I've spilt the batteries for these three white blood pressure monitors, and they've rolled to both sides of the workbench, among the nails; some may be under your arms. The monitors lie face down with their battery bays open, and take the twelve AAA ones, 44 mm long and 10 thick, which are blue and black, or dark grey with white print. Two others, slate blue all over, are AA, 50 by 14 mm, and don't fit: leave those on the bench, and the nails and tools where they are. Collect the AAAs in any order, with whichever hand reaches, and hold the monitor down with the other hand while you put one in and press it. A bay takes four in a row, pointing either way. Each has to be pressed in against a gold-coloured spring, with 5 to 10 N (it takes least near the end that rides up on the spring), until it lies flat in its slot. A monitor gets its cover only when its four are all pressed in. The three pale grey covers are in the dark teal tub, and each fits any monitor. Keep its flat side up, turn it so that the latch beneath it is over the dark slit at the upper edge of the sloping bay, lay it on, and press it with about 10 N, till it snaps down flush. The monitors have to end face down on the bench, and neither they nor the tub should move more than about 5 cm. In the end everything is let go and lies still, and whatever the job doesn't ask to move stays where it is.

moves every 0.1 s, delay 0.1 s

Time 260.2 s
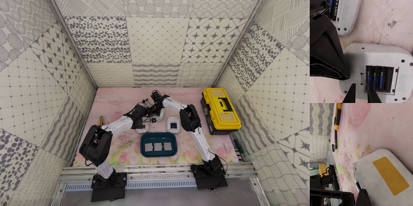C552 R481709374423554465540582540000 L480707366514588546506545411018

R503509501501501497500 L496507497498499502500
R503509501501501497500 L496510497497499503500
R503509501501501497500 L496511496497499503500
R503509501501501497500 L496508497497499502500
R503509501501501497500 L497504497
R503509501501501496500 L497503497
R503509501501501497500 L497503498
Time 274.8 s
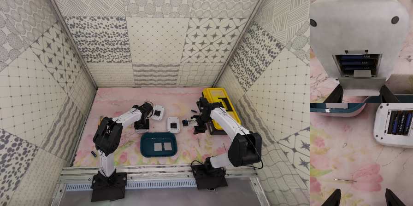C552 R570693345479598497490501599065 L481713354499600508600501503053

L497487518509496501490
L497487518509496501490
L498487517509497500490
L499488515508497500490
L501488511506498499490
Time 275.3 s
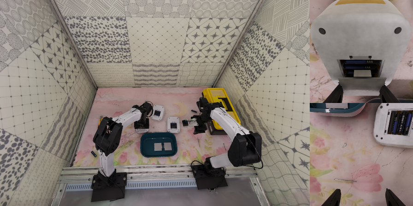C552 R570693345479598497490501599065 L480713356497599512600502506053

L502489507504499499490
L502492504
L501494501
L500496499
L500498499
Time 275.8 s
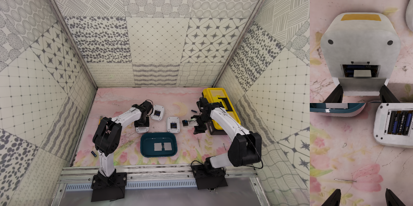C552 R570693345479598497490501599065 L481710359497599516600502507053

hold
L500501498
L500501498
L500501498
L500501498
L500501498
L500501498
L500501498
hold
L499504500
L498507501500501501490
L498508502
L497511502
L497514503
L497514502
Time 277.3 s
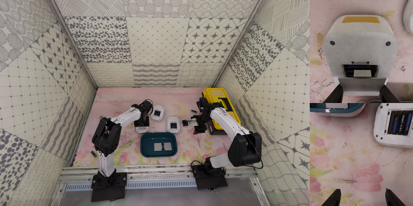C552 R570693345479598497490501599065 L481710359498598517600501507053

L498514500
L498513499
L498513499498501502490
L498513498498501502490
L498513498498501502490
L498513498498500502490
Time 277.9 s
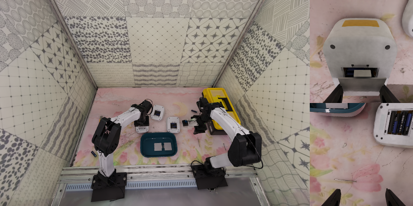C552 R570693345479598497490501599065 L481710360498598518600500507053

L498510499
L499505500
hold
hold
hold
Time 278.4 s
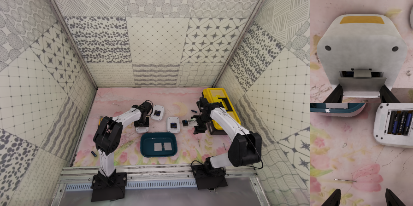C552 R570693345479598497490501599065 L480713360497599517600502507053

hold
R493495498 L499500500500500501524
R486489496 L499500500500500501524
R467488488501501498500 L501483502504500498517
R450490480502501496500 L503467504508500495500
R439500470502503494500 L503462511513500494500
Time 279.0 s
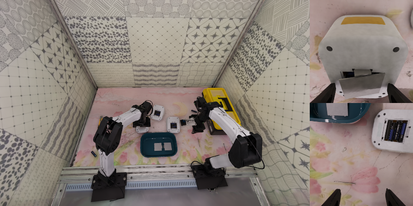C552 R563690343480598498487499599065 L480713360496598517600502507076

R439509469503507493500 L503459517517499492500
R441523473505510492500 L502471514513499494460
R443535476506511492500 L501484510508500497460
R451545484506512491500 L500499505502500499461
R456549492506512492500 L500509502499500501483
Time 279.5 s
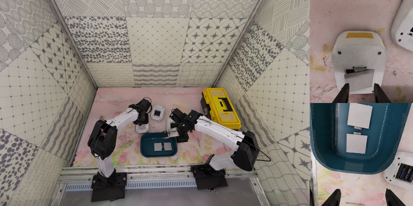C552 R538694328488599501482496598065 L480704363501596529600496508033

R467544499507511494500 L499519499496500502491
R474538502506509496500 L498528497493501504500
R486531502504507496500 L497538494491501505500
R495527502502505495500 L496543492489501506500
R501523500500503495500 L496539491490500505500
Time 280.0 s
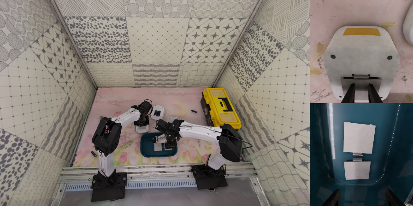C552 R526707326495600506489493599065 L480712363497597523600501508021

R503521498500502495500 L495543488488500506500
R503517497499501495500 L494546487488500506500
R503515497500501496500 L493549485488500506500
R503513497500500497500 L493549485489500505500
R503511497500500497500 L493548486489500505500
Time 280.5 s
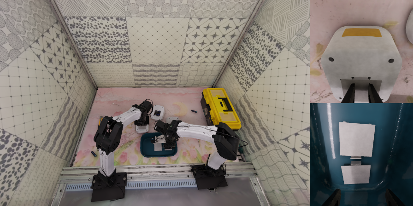C552 R526709327497600506491494599065 L480712363496598521600502508021

R503511497500500497500 L498509494500500499500
R503511497500500497500 L502471503510500494500
R503510497500500497500 L502466503511500493500
R502507498 L503459505511500493500
R500503500 L505471491501501493500
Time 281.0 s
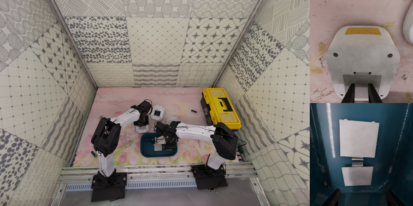C552 R527712326499600506491494599065 L480709363498597525600500508021

L506489474490503493500
L504506473485503496500
L503514478486502498500
L502521485488501500500
L501528488488501502500
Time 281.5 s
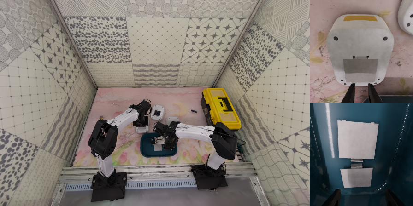C552 R526712326499600507491493599065 L480708358502598518600497507021

L499536487487501503500
L497542486486500505500
L497538486487500504500
L495543483485500505500
L494546481486500505500
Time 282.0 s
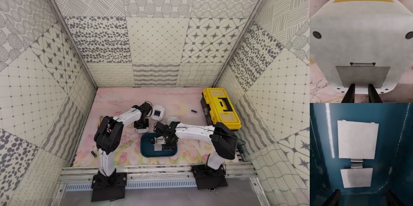C552 R526712326499600506491494599065 L480715356498600509600501506021

L494550480485500505500
L494550480486500505500
L494547481487500504500
L498520489495500500500
L502495496503500495500
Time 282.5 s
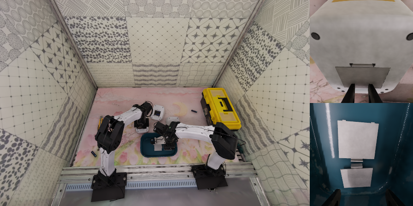C552 R526712326499600506491494599065 L480715356497600507600503506021

L501500495502500496500
L501501495
L502501496
L501501495
L501501495
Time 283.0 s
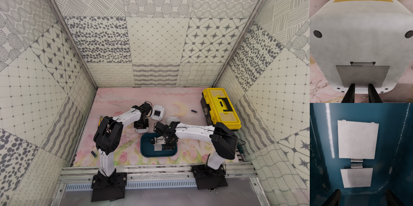C552 R526712326499600506491494599065 L480715356499600510600501507021

L501501496
L501501496
L501501496
L501501496
L501501497
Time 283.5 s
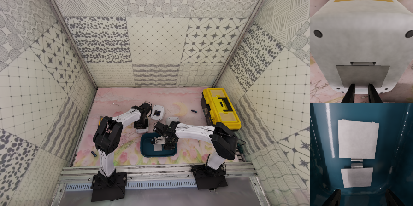C552 R526712326500600506491494599065 L480715356500599510600500507021

L501501498
L501501498
hold
R502508499498501497500
R504515498497502495500
R504516498497502495500
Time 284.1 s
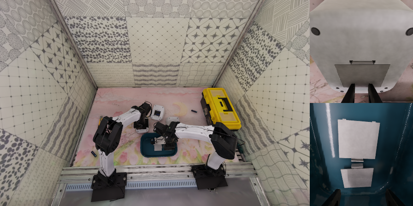C552 R527713326501600505491495599065 L480715355500600509600499507021

R504514498498502496500
R503511499498502497500
R503511499498502497500
R503510499498501497500
R503509499499501497500
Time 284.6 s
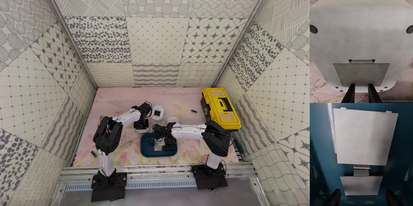C552 R528719325508600501492499600065 L480715355501600509600499507021

R502508499499501498500
R503509499499501497500
R502508499
R501505500
R501505500
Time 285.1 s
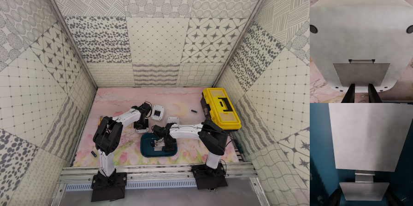C552 R529721324512599500492501600065 L480715355501600509600499507021

R501505500
R501505500
R501505500
R501505500
R501505500
R501504500
R501504500
R501504500
R501504500
R501504500
R502504500
R502503500499501499479
R501502500499501500479
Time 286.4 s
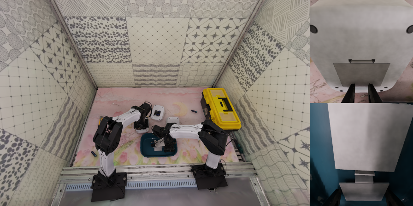C552 R529721324512599500492501600060 L480715355501600509600499507021

R501502500499500500488
R501502500500500500492
R501502500499500500492
R501502500499500500492
R502502500
R501502499
R501502499
R501502499
R501502500
R501502499
R501502499
R501502499
R502502500
R502495500
R501487500
R501470501
R500453503
R499434510502511501490 L500493498
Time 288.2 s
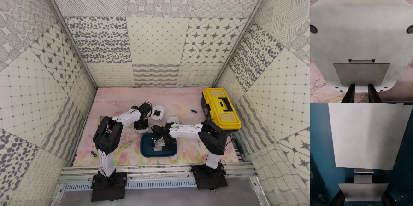C552 R529719325513599500492501600053 L480715355501600509600499507021

R501422515504521503490 L500487496
R512421525507537504490 L499476493
R524426532508548504490 L500464493
R541446538508559505490 L505443489503502498500
R551462542509565506490 L509425485505505497500
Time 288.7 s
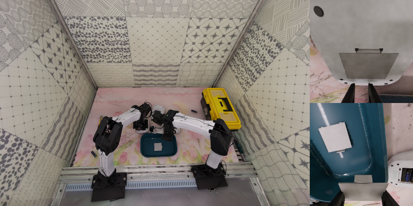C552 R527698335507600503527496596053 L479713352498600504600502506021

R551484543509568508490 L524428475506521494540
R544500544510569510490 L535441466505535492540
R523517537510565511490 L546465458505552492529
R504526534511562512490 L553481458506563491507
R490525527511551512490 L553497462510570488500
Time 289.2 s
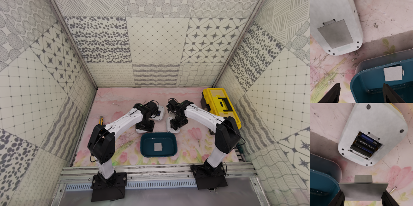C552 R545699351505600505590493543053 L491695342505600507595498469064

R485525522509543511490 L551508464513574486500
R488516518507528509490 L545518473517573484500
R491508515506517507490 L543521481521571482500
R494503512505509505490 L538518490521559481500
R497501509504505503490 L535512497520549481500
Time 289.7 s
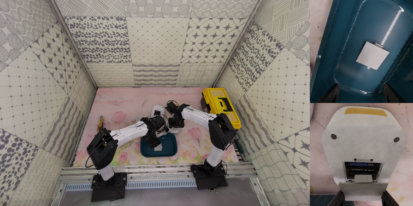C552 R541710356501599510600498503053 L503707325516599502538495407066

R499499506503503502490 L531501504515532484500
R500496504503502502490 L526495507510519487500
R501494503502501502490 L521493507506510490500
R501493502 L515496503503505492500
R501493502 L512496502501503493500
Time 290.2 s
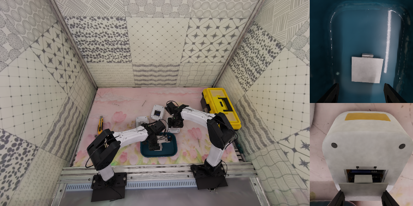C552 R540712358500599511600500501053 L508713325525597505505504400066

R502493502 L511495501501502493500
R502493502 L511494500501502494500
R501493502 L510494500501502494500
R500493501 L510494500501501494500
R500493501 L510493501501501494500
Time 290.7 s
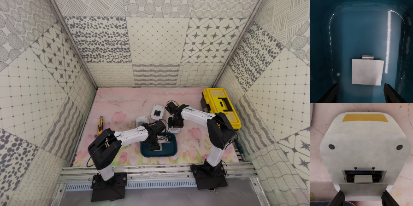C552 R541712358500599511600500500053 L508714325526597505504504400066

R500494501 L509493500501501494500
R500496501 L506494500501501496500
L504495499501501497500
L502495500
L501495500
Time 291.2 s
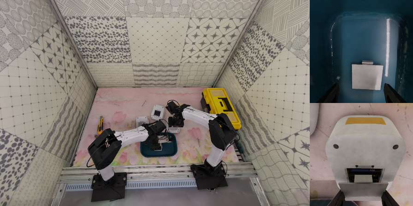C552 R541710358499599513600501500053 L511713325530595505503504400066

L500496501
L500497501
hold
hold
hold
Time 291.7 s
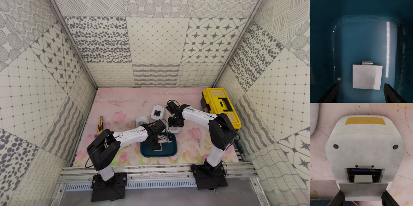C552 R541710358499599513600501500053 L511712325531595505503505400066

R500503501
R501506502500501499490
R502508502
R502510503
R502513503
R501513502
R501512501
R501511500
R501511500
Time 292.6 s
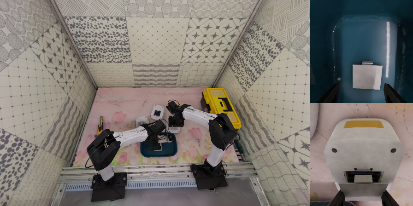C552 R541710359498599514600502499053 L511712325531595505503505400066

R501511500
R501511500
R501510500
R501506500
R501502500
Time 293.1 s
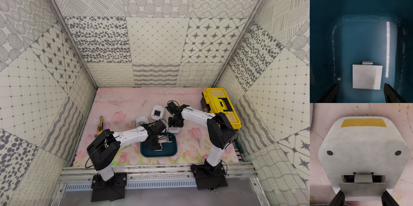C552 R541713359499599513600501499053 L511712325531595505503505400066

hold
hold
hold
hold
R501499500501500499524
R500499500501500499524
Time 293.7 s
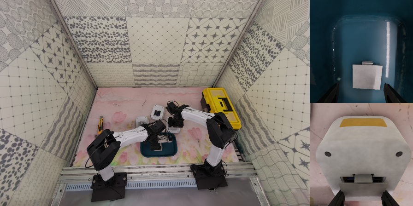C552 R541713359500599513600501499056 L511712325531595505503505400066

R500499500501500500516
hold
hold
R499498500
R497485503504500503500
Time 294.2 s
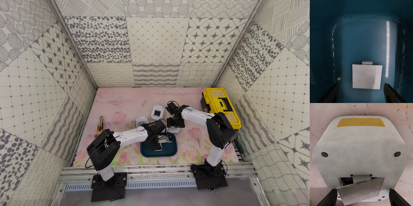C552 R542713359500599513600500499075 L511712325531595505503504400066

R496471505508500505500
R496465512515501506500
R497462519522503506500
R498476516517503504460
R497488511511502502460
R496502506503501500463
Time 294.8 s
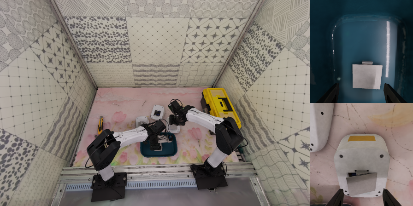C552 R542704363496596529600505498046 L511712325531595505503505400066

R497511502499501498484
R498520499496501497492
R499528497494501495500
R500536494491500494500
R502542492490500492500
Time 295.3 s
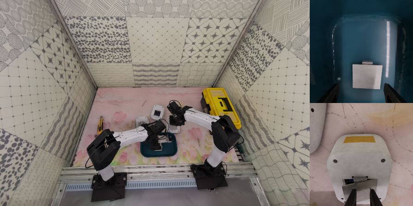C552 R542710363500597526600501497020 L511712325531595505503505400066

R503539492490500493500
R504539488489500493500
R505542487489500493500
R506546485488500493500
R505546485489501494500
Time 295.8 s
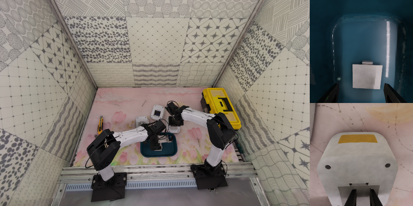C552 R542713363504597523600496498020 L511712325531595505503505400066

R505543486489501495500
R499507495499501502500
R494472503509501509500
R494468503510501510500
R493462504511501511500
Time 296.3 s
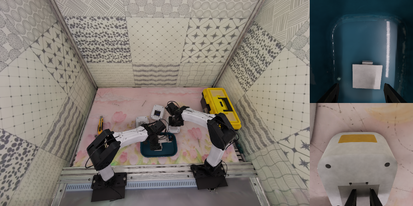C552 R543711363503597525600497498020 L511712325531595505503505400066

R491476491500499510500
R492498473487498508500
R495515471482498504500
R497521476484499501500
R499527483486500498500
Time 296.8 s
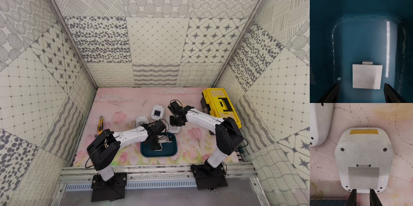C552 R541706359495597523600505499020 L511712325531595505503505400066

R501531486487500496500
R503538485485500494500
R505544483484501493500
R506540484485501493500
R507541481485501493500
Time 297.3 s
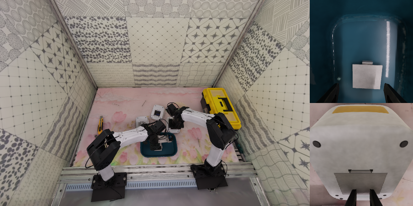C552 R542715357501599511600499499020 L511712325531595505503505400066

R508544479485501493500
R509547478485501493500
R509546479486501494500
R509544479487501494500
R503521487494501499500
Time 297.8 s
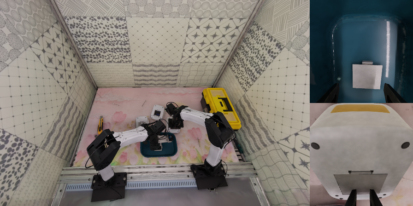C552 R542715357503600509600497499020 L511712325531595505503505400066

R498497494501500505500
R499500494500501504500
R499502494499501503500
R498502495
R499502494497500502500
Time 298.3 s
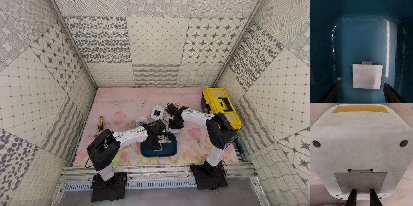C552 R542715357501599511600499499020 L511712325531595505503505400066

R499502494497500502500
R499502493497500502500
R498502493
R498502494
R499502496
R499502496
R499501497
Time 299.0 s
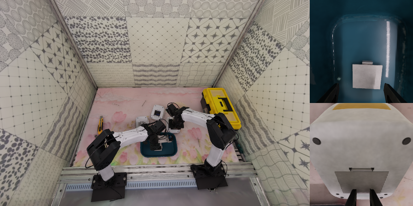C552 R542715356499599511600501499020 L511712325531595505503505400066

R500501498
hold
hold
hold
hold
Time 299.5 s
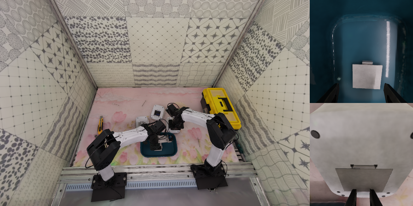C552 R541715355498600509600502499020 L511712325531595505503505400066

R501500502
R501500502
R501499503
R501500503 L498509498498501502500
R501499503 L497515497497502503500
R500500502 L497517496496502504500
R500499503 L497518495496502504500
R500499503 L498516495496501504500
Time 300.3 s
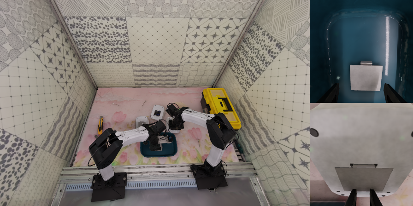C552 R541715354498600508600502499020 L510715325528596503502503400066

R501499503 L498515496496501503500
R500500502 L498513496497500503500
L498511497497500502500
L498510496497500502500
R500499502 L498512497497500502500
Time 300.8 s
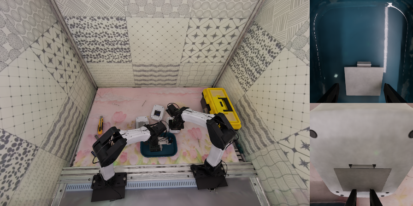C552 R541715355499600509600501499020 L509719324524597500501500400066

L498512496497500502500
L499509497498500502500
L499506497
L500505498
L499505499
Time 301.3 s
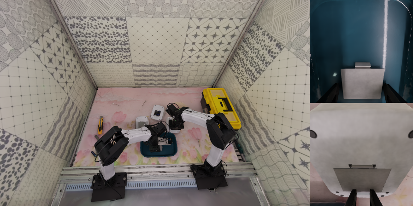C552 R541715355499600509600501499020 L509721323523597499501498400066

L499505499
L499505498
L499504498
L499504499
L499504499
L499504499
L499504498
L499504498
L499504498
L499503499499500500478
L499502499499500500478
L498502497498500500487
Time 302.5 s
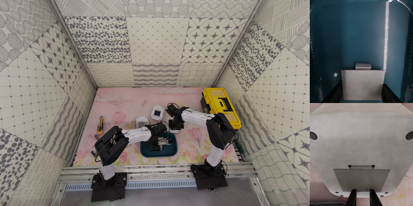C552 R542715355499600509600501499020 L509721324523597500502499400055

L498502495497501501492
L498502495498501501492
L498502495498501501492
L497502495
L497502495
L497502495
L497502495
L497502496
L497502496
L498502496
L498502496
L498502496
L498502497
L498502497
L498502497
L498502497
L498502496
L498502497
L498502497
R500494498 L498494497
R499488496 L498487497
R504480494 L499469498
R509475491 L500452500
